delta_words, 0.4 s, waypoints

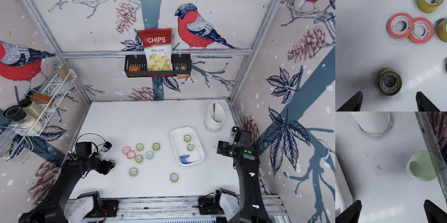R 319 743 362, 12 83 54, 97 1 -23, 85. L -344 826 321, 23 89 39, 87 -1 -49, 73. Camera 886, -1 77 64, 100 1 0

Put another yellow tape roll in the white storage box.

R right 0 tipaway 0 L left 1 down 12 away 10 tipaway 2 open 1
